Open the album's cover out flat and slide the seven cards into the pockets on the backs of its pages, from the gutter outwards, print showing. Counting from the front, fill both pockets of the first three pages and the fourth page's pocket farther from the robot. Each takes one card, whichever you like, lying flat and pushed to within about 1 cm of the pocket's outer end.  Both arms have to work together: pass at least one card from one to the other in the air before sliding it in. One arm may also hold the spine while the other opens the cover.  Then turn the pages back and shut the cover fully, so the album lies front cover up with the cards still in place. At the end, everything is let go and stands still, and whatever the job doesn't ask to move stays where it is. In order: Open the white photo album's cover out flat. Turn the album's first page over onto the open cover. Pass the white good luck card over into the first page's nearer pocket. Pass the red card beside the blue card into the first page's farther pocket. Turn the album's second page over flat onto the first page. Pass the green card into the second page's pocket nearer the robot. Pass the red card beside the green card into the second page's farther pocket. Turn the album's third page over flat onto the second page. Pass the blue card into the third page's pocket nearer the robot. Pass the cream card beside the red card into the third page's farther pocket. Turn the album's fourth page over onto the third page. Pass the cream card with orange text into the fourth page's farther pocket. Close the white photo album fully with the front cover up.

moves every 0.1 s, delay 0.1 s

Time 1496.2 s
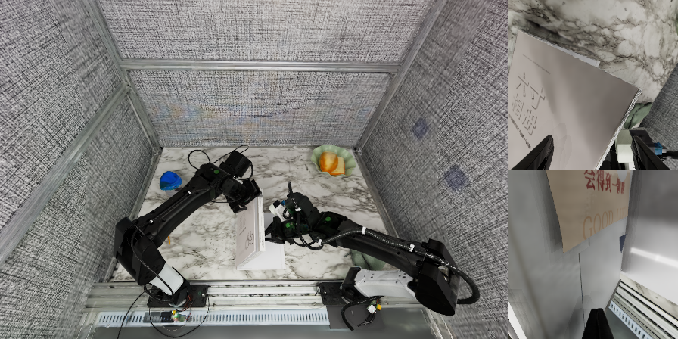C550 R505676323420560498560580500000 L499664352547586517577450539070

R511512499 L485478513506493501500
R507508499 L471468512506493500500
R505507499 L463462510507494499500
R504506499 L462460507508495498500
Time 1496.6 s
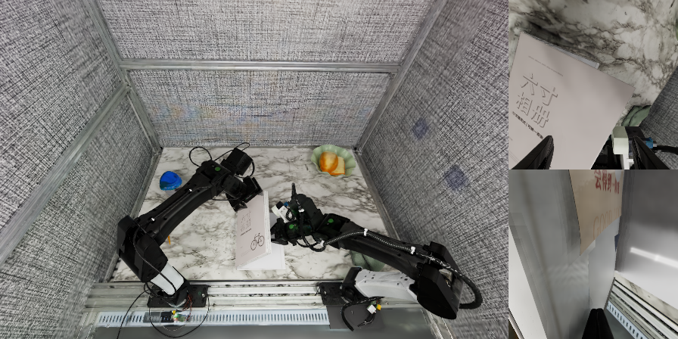C550 R507677323419559498559581501000 L497661354546587519576450541070

R504507499 L465465502507497498500
R504506499 L470473500506499498500
R503504499 L473480501505499499500
L477483502505499499500
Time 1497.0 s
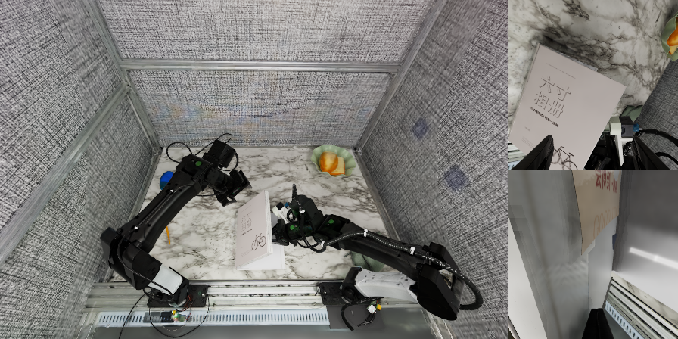C550 R508678323419559498559581502000 L487653354549584522574447541070

L481483502506499500500
L483483502506498500500
L484482503506498499500
L484483504506498499500
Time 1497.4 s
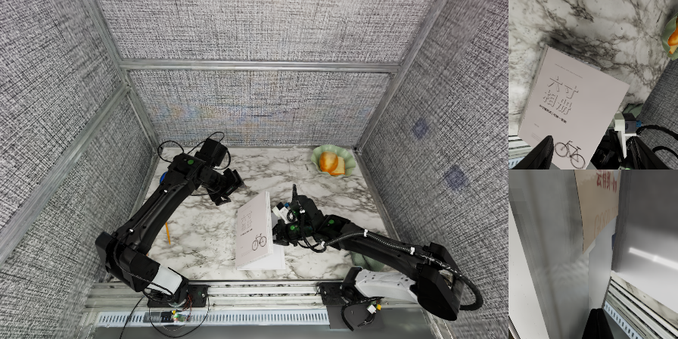C550 R508678323419559498559581503000 L484652354549584522574446541070

L484483504506498499500
L486483503507498500500
L488484503507498500500
L491485504507497500500
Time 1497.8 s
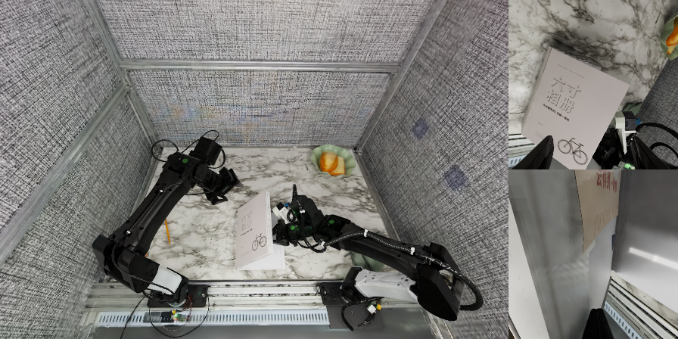C550 R508678323419559498559581503000 L481651353550584522573445541070

L492487505506497500500
L492488505506497501500
L492488505506497501500
L492488506506497501500
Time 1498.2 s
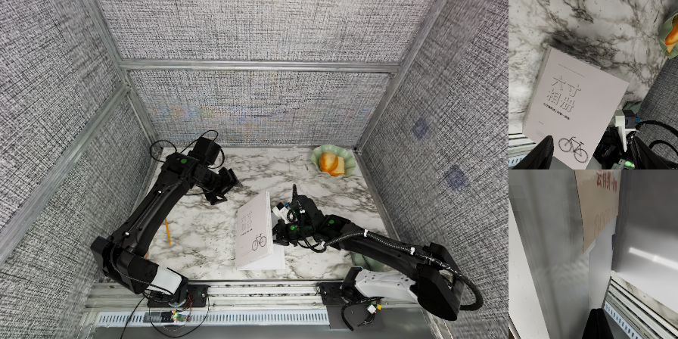C550 R508678323419559498559581503000 L481650353551583522573445540070

L493489505505497501500
L494493504504497501500
L496498503502498501500
L497501502
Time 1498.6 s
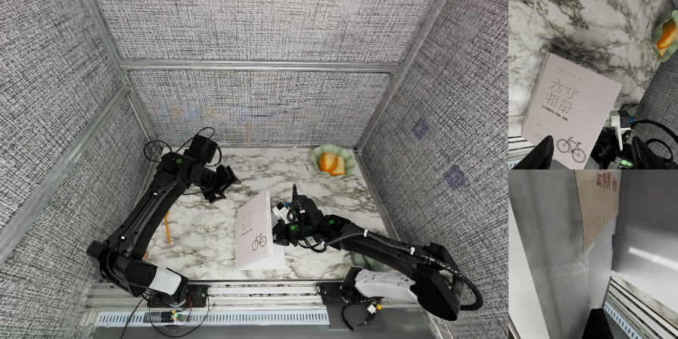C550 R508678323419559498559581503000 L479647354550582527572443539070

L499502502
L500502501
L501502501
L501502500
